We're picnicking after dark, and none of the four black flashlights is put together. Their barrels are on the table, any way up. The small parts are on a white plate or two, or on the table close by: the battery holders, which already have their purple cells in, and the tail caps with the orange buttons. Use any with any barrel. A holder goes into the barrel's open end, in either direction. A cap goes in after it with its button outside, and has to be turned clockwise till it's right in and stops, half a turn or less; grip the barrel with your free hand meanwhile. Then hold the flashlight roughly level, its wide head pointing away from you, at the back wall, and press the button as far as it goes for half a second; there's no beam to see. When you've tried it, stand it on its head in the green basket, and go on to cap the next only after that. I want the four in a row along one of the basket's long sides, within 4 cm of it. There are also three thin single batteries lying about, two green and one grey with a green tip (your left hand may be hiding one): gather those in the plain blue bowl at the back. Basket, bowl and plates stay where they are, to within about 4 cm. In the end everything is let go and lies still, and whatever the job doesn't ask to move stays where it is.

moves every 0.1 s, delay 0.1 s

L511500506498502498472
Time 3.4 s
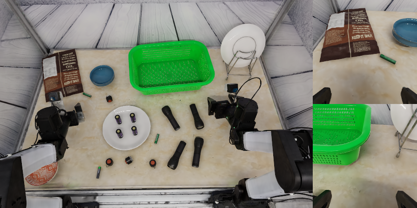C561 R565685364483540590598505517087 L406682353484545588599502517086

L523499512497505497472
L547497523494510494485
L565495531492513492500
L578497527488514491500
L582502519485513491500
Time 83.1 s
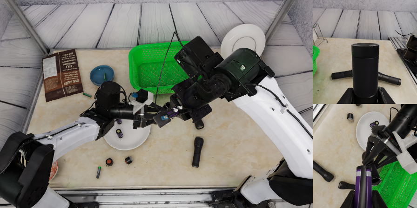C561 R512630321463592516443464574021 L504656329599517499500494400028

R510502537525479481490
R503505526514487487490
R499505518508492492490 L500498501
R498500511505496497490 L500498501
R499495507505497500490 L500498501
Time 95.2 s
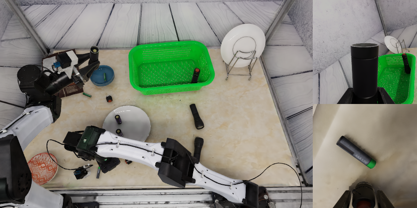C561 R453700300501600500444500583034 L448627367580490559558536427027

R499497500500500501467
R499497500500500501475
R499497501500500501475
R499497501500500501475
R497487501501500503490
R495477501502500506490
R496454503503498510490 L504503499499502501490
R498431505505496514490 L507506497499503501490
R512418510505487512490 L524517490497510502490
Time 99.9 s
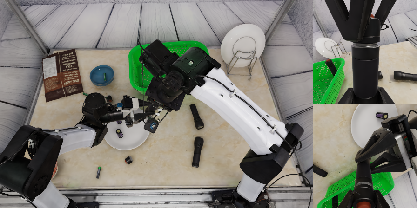C561 R499641333475594523417467544026 L496655334599501513513525404027

R498507499479565514490 L501492499504501498490
R498507499478570515490 L501493499503501499490
R498506500478572516490 L501495499
R499506500478573516490 L501496499
R499506500478573516490 L501496499
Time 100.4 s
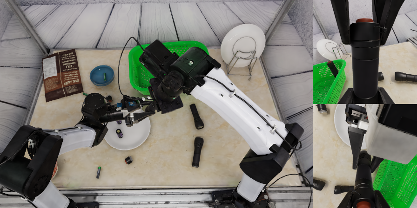C561 R500641332475594522481473594026 L496654334599500513513526404027

R498506500478574516490 L501496499
R498506501478574516490 L501496499
R498506501478574517490 L501496499
R498505501478575517490 L501496499
R498505502478575517490 L501496499
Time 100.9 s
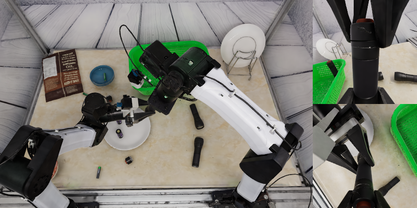C561 R500641331475595520562500578026 L496655334599500513513524404027

R498505502478576517490 L501495499503501499490
R500500500500500500490 L500494502505499499490
R500500500500500500490 L500494504505497499490
R500500500502494499490 L500494504505497499490
L500495501503499499490
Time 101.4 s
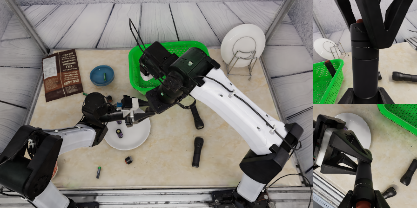C561 R500642330475595519581510557026 L496655334599500512511525404027

L500495500
R500501498 L500496500
R499501501496513503490 L500496500
R498501503494524506490 L500497500
R498501503490538509490 L500497499
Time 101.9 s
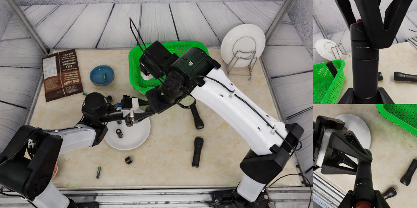C561 R499641330475595519583511555026 L496654334599500512512525404027

R500500500500500500490 L500497500
R500500500500500500490 L500497501
R500500501501497499490 L500497502
hold
hold
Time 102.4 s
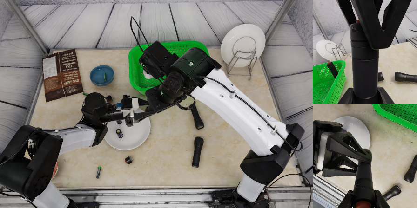C561 R499641330475595520586513549026 L496654334599499513513527405027

R500502499
R501502498
R501502498499500500526
R501502499499500500526
R501502499499500499522
L498511500493500502490
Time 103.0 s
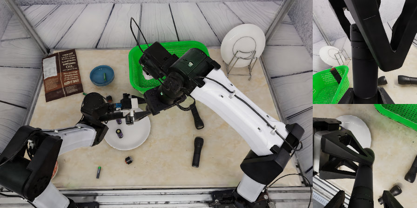C561 R499642330475595519586513549050 L497647333599493511513538408027

L497527502486499505490
R500498500 L498531504484499505490
R501491499502501502500 L498531504484499505490
R502485498503501504500 L499529504486499505490
R506472496509495506500 L499520509495499504490
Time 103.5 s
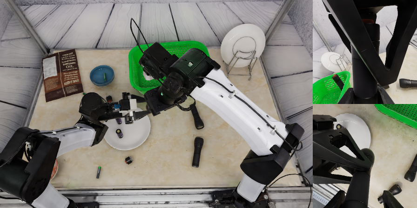C561 R500642329475595518586513549050 L497649332599495510511535407027

R509459492514490509500 L498507513506498503490
R511452490524476508500 L496485522527497501490
R510453489532465506500 L496465531545497500490
R506460491539456502500 L497449533559497499490
R501466494544452498500 L499443528565497498490
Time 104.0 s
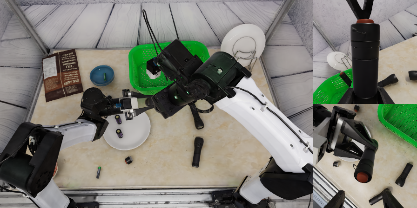C561 R505630325463587531570504572050 L496645341599493512513560421027

R497468496548451496486 L502443519566497498490
R495466495552451495486 L505444513566496498490
R494465494555452493492 L509453504556498498490
R494465493557454492500 L514463498546499498490
R493468493558457491500 L514479495529500499490
